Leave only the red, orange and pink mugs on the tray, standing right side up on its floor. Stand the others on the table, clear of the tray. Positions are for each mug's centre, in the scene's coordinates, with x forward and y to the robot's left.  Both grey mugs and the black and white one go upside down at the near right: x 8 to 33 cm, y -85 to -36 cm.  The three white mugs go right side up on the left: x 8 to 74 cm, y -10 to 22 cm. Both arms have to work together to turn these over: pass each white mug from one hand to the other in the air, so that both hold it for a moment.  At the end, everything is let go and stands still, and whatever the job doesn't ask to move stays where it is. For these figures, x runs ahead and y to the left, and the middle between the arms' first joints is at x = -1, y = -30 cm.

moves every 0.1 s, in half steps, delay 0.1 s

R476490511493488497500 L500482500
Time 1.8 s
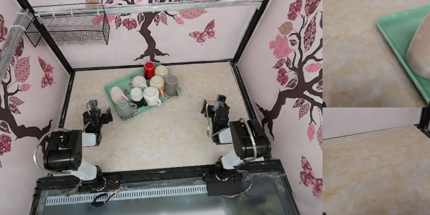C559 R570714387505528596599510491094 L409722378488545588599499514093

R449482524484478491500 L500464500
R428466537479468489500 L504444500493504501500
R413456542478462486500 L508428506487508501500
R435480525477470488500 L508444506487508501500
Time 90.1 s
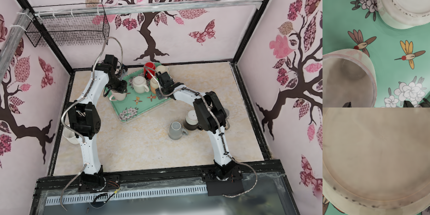C559 R496725412474581553590500544014 L440704400515595527594495465045

R517382464501502507490 L513458501516474468500
R508368471505504524490 L517460501517472464500
R494358482513510542490 L522456500519470460500
R488356486514512556490 L525448497519470454500
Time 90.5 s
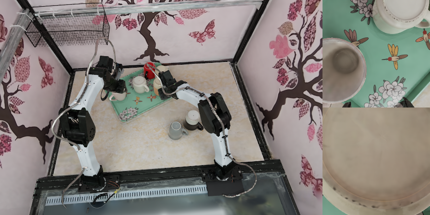C559 R502719406476584549592505538014 L442700397524590535596483477045

R482358490517514563490 L527438503522470448500
R473356493516512570490 L531436504522472447500
R464352492517510572490 L532440502521472444500
R459346489518508575490 L535440504520476443500
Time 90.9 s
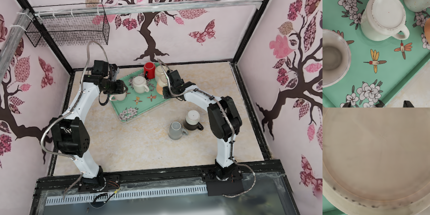C559 R505712402465579551594526525014 L446693393536580547593464490045

R458358496522502561490 L526450511516484457500
R457358493522500561490 L527448513516484457500
R459356489521500563490 L529448508516486452500
R461352479518500571490 L532446496514486445500
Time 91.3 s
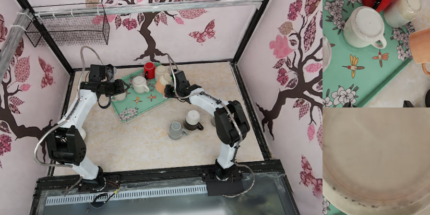C559 R504705398452570553586549514014 L450687391548568555583444498045

R464360487522496557490 L526450505513492458500
R461354486525494560490 L529442508516494457500
R459350483525494565490 L532440507518494453500
R460350470520492571490 L535442495512496444500
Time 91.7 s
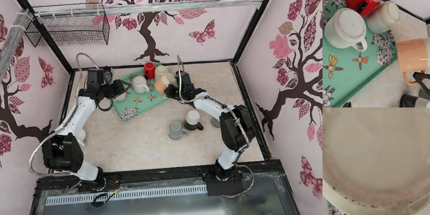C559 R503700394441561553575566506014 L454683389557556561570428501045

R463356480524490558490 L529446499512500457500
R461350479523488559490 L532436502512502455500
R464360487527488548490 L524448506513504469500
R467358475525486554490 L528450496512506462500
